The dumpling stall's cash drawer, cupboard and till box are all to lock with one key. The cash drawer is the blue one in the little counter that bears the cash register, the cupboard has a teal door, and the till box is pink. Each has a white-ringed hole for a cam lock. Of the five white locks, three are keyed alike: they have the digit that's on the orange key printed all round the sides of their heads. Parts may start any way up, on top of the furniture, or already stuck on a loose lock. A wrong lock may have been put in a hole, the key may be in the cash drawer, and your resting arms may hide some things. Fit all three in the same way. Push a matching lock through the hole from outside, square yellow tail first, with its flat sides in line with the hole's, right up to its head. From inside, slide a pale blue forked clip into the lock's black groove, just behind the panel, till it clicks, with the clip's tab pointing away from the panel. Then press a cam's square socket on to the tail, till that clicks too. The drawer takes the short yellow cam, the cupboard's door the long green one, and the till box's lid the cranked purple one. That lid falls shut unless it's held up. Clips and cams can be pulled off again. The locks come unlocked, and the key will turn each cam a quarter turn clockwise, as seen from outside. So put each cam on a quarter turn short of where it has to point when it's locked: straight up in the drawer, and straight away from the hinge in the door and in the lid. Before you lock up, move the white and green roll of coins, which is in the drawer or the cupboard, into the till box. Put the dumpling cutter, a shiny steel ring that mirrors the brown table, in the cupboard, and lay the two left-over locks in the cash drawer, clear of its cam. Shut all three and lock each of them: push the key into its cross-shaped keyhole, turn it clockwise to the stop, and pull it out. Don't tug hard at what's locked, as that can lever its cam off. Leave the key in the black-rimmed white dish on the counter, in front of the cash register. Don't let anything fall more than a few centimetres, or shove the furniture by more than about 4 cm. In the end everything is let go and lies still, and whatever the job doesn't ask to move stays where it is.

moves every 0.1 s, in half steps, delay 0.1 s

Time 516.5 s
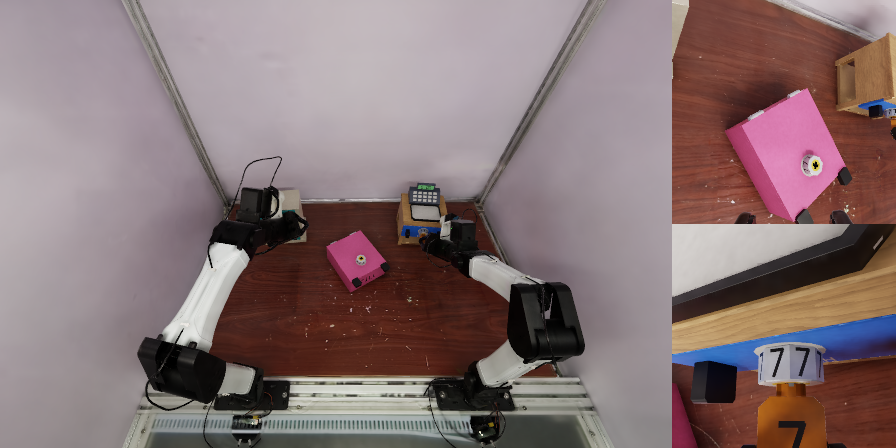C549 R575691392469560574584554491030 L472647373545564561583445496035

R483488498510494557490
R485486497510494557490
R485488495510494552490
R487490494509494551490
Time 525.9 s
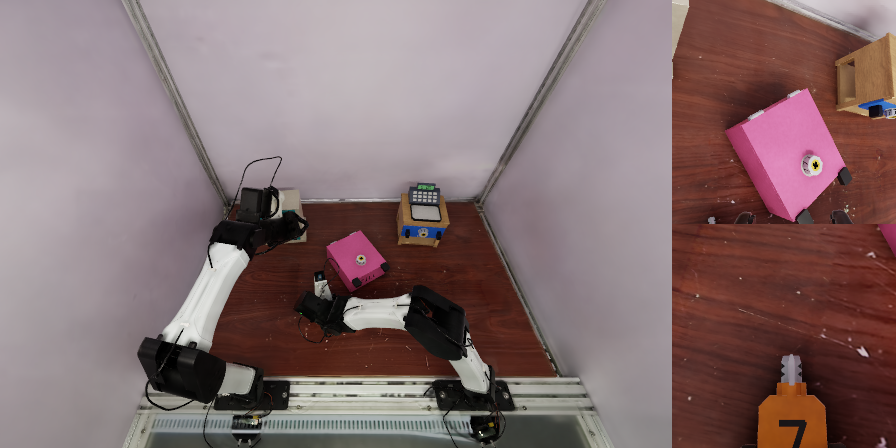C549 R484713348482573566597504522030 L472647373545564561583445496035

R509518511501506490490
R509520508501504490490
R511522507501504490490
R511524507501504490490
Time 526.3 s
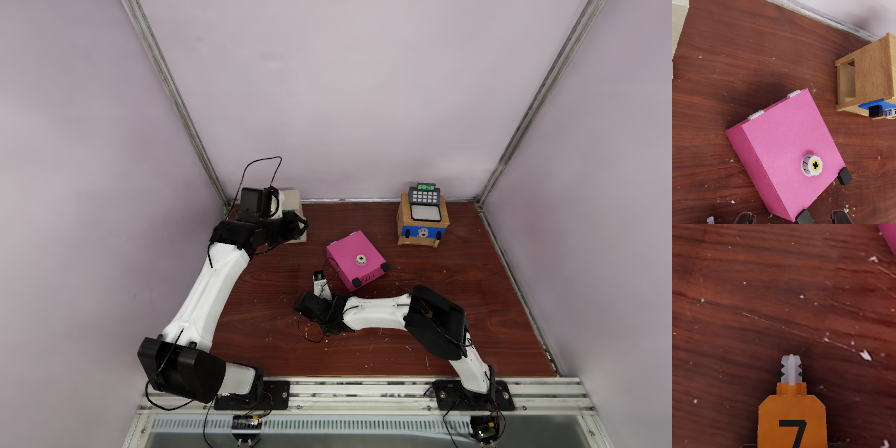C549 R484712348481572567597504522030 L472647373545564561583445496035

R511524507500504488490
R511520507501504490490
R510510506500504493490
R507500505
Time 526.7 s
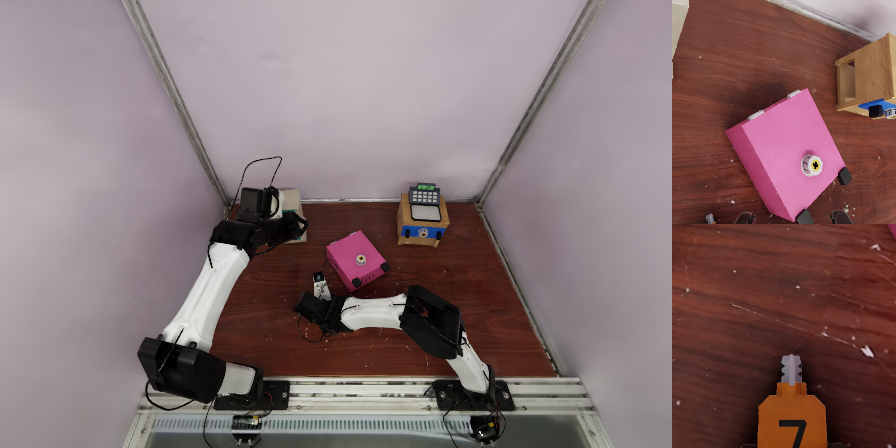C549 R484715349485573566598501522030 L472647373545564561583445496035

R504500502
hold
hold
hold
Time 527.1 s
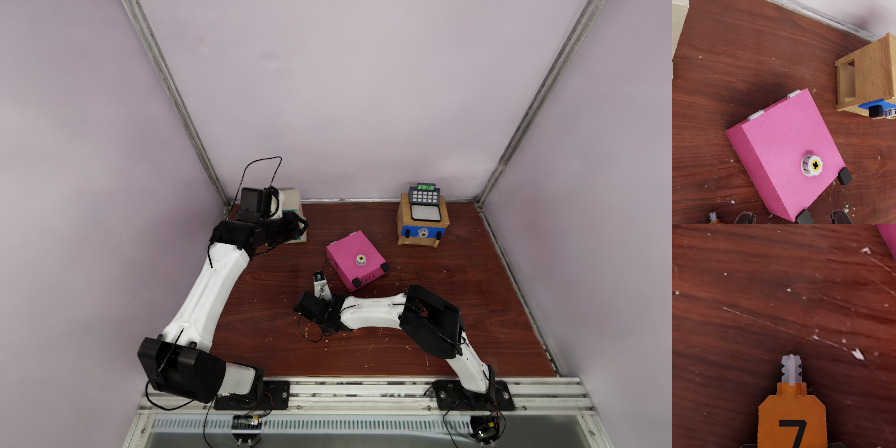C549 R485715349486573567598499521030 L472647373545564561583445496035

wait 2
R499500498501500502528
R500500500501500502528
R500500500501500502523
hold
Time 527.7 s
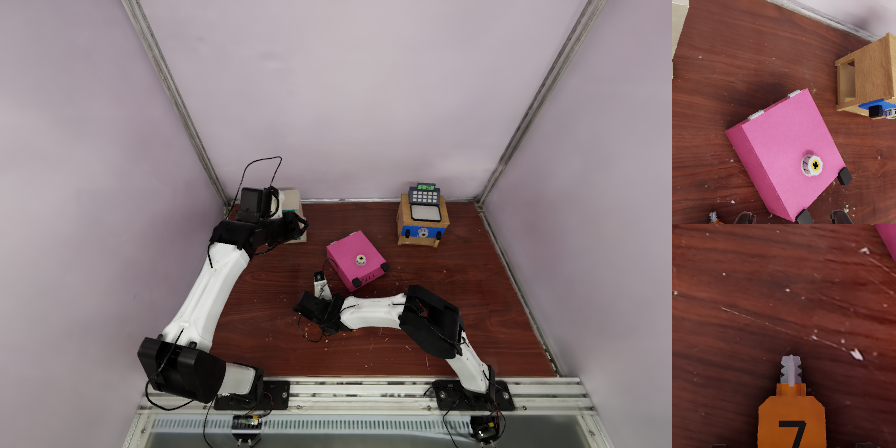C549 R485715349486573567598499521056 L472647373545564561583445496035

hold
hold
hold
hold
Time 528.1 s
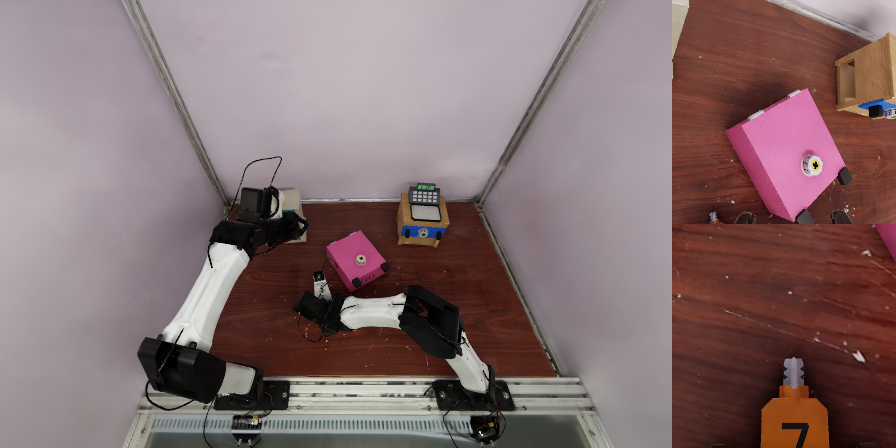C549 R485715350486573567598500521056 L472647373545564561583445496035

R524492493500502496500
R542480489499504491500
R537464483497502495500
R526454473494498497500
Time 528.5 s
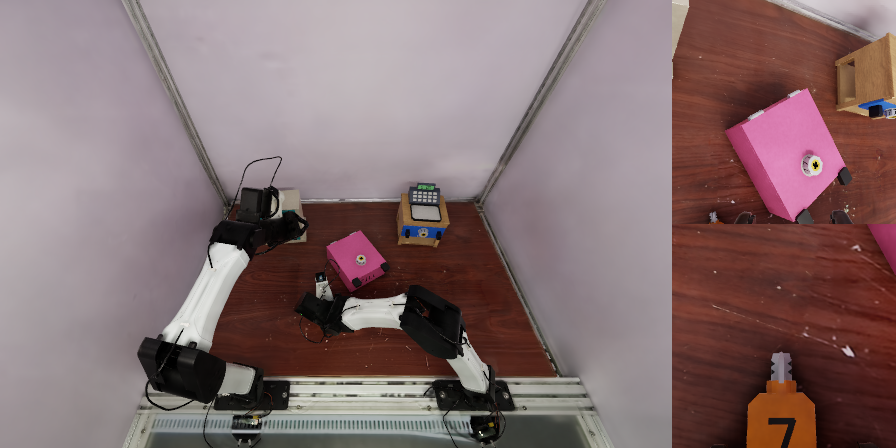C549 R488715349488573567598497520056 L472647373545564561583445496035

R522432490496496500500
R523414508499496503500
R538396526500496504500 L492512493497488506500
R555386539502498503500 L485526486495476515500
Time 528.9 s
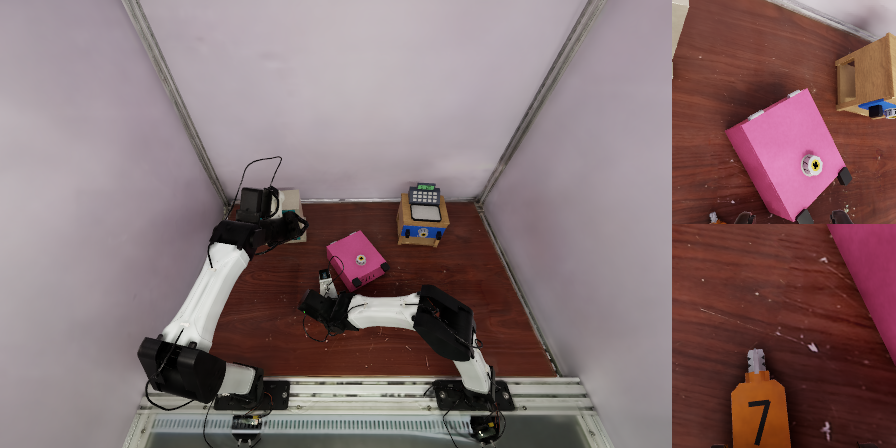C549 R491707349488573567598498519056 L472647373545565562584445496035

R581392552500504504500 L494564474486466524507
R595402556500510504500 L503596466478460529507
R611426551496518509500 L510614457481458534505
R617446550493524511500 L509616451484456537500
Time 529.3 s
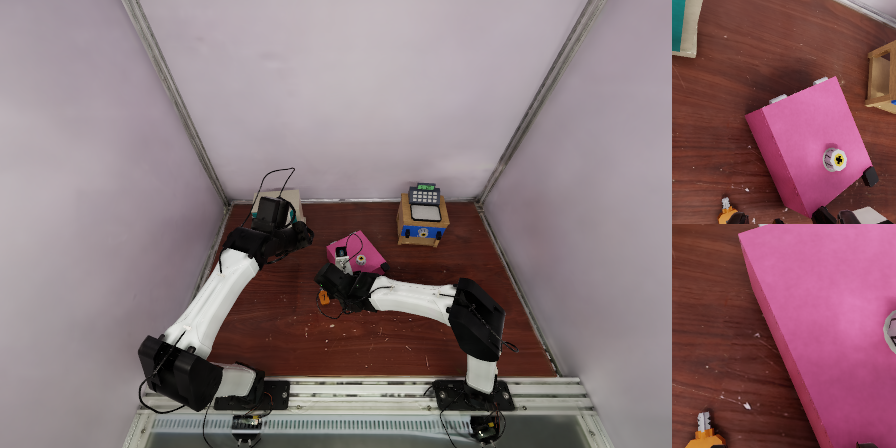C549 R506690361492570571600502509056 L477659367529575560590457510042

R622462542493526511500 L505614444494458541500
R619468542494528513500 L506602446503462540500
R603472530495526512500 L505596444514466540500
R589474525496522514500 L505592444521470541500
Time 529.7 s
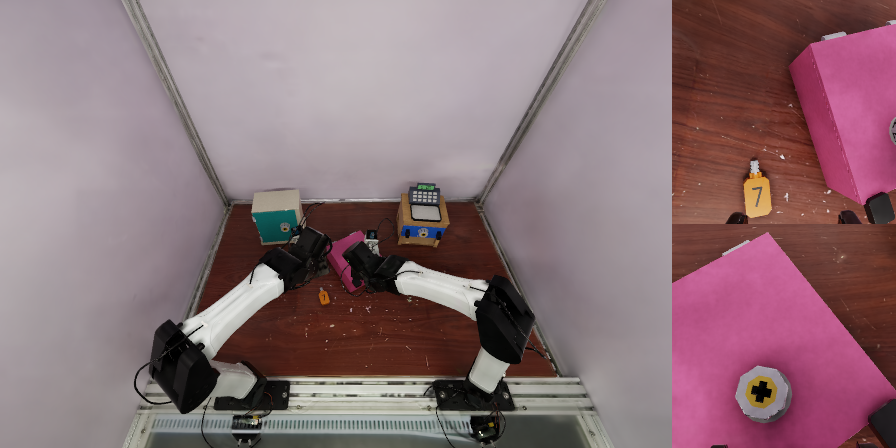C549 R527686371503570571599505491056 L483678355507582557595477521042

R564476514498516513500 L505586444528476539500
R548478507497510511500 L504580447534480538500
R510474501502504508500 L502564455539486531500
R486472499503498505500 L498552462540492525500
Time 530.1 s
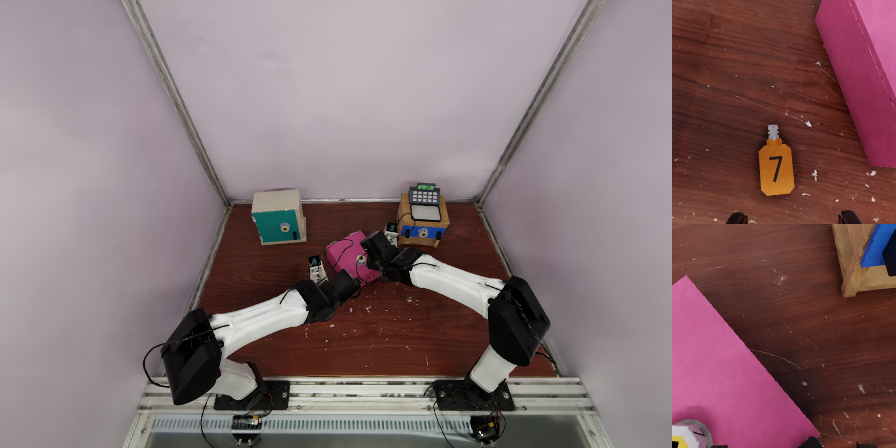C549 R537685375508570571598507481056 L488694343491575565598494520042

R482474497503496505500 L493544481528494516500
R483474498503496505500 L491544496516498512500
R487476498 L485542506503498510500
R487478498 L478546506497498511500
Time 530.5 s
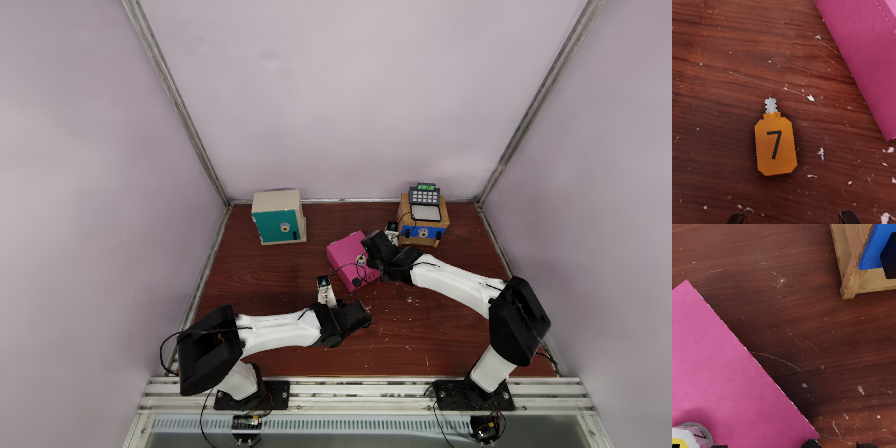C549 R536684375508570571598508481056 L490701339490569572598496518042

R487478498 L478532506495498512500
R487478498 L478524501495498512500
R489478497 L481516499497498511500
R492484498 L480514498497498511500
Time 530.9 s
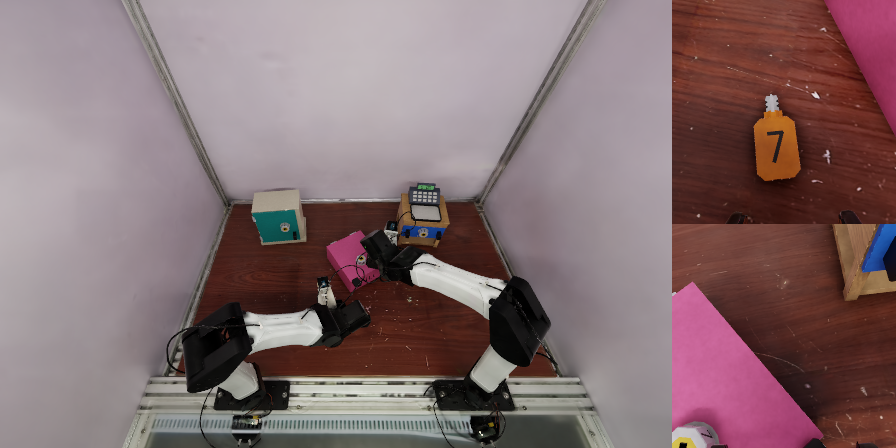C549 R535683375507570571598509482056 L489703340489570571598496518042

R496490498 L480514498497498511500
R499492498 L480512498497498511500
R499494498 L480510498498498508500
R499494498 L483508498498500508500
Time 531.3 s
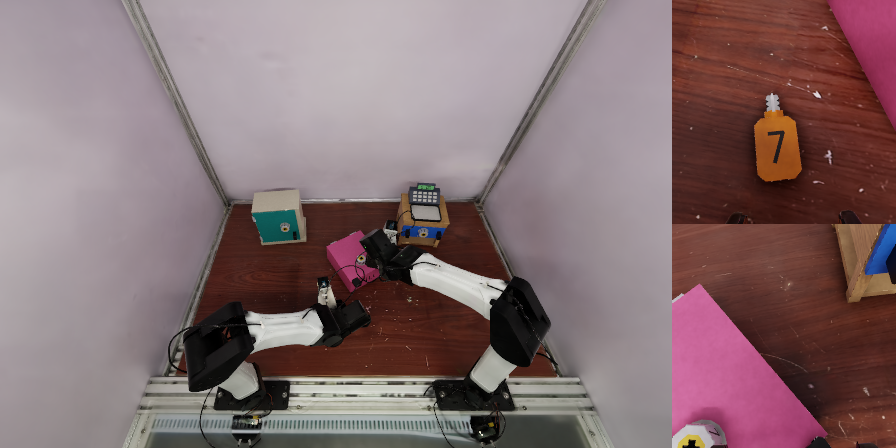C549 R535682375507570571598509482056 L489704340488570570598498519042

R497496499 L487504498500500507500
L493500500
hold
hold
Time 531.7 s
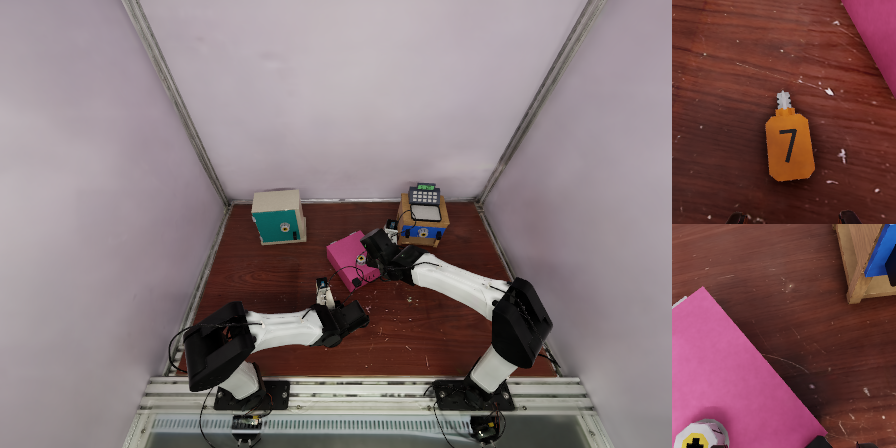C549 R535681375506569572598510483056 L487705340486570570598500519042

hold
hold
hold
hold
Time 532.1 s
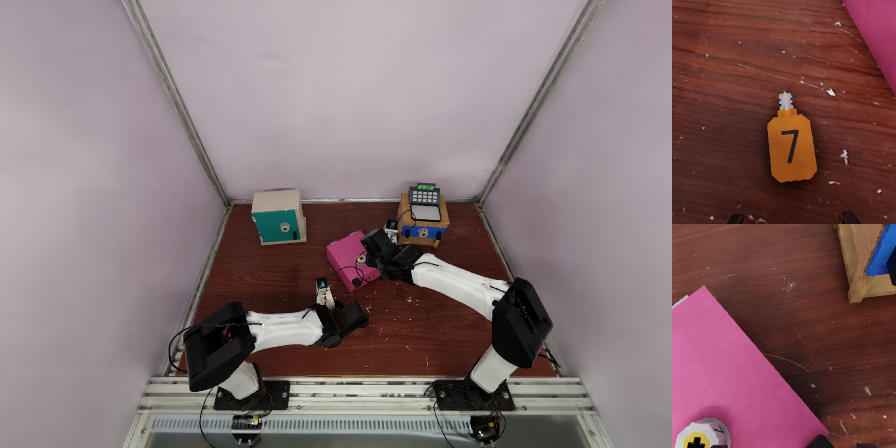C549 R535681375506570572598510483056 L487705340486570570598501519042

L508498521508490493515
L516496544514480487515
L517510557514476487508
L524512560513476486500
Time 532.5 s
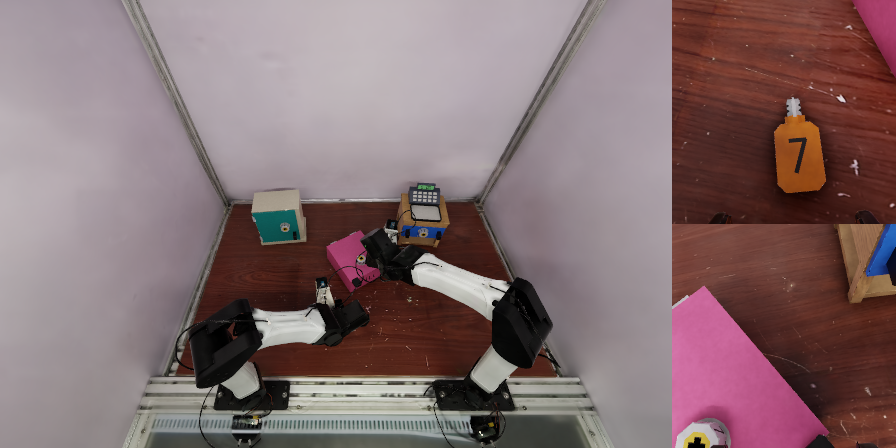C549 R535681375506570572598510483056 L486708343480568570597503525057

L524504546512482484500
L518504536508490486500
L514506529505496488500
L512504525504498491500
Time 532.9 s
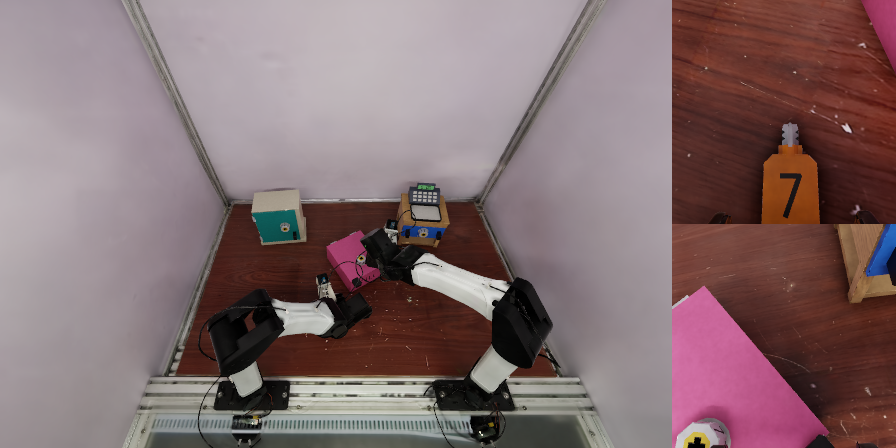C549 R535681375506570572598510483056 L486711348477567570595500531057

L510512517500502493500
L508514514499502494500
L506514510
L505516504495502496500
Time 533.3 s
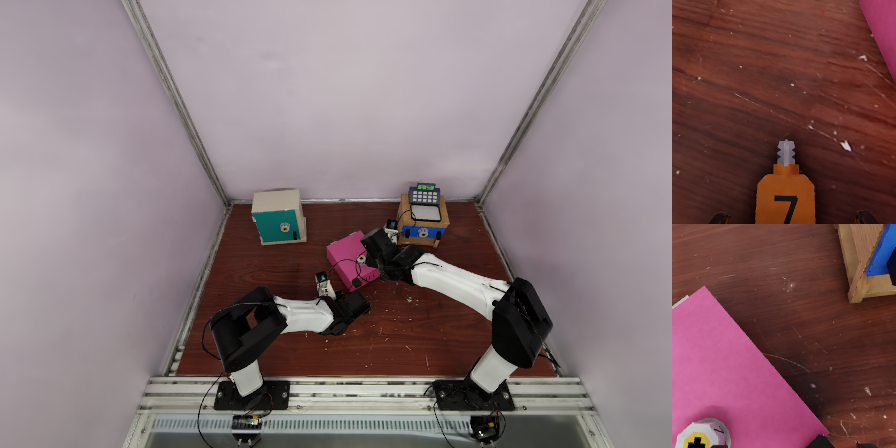C549 R535681375506570572598510483056 L486712350476567571595500532057

L504518500494504497500
L503520498494504497500
L501522497492504498500
L503518498493502495500
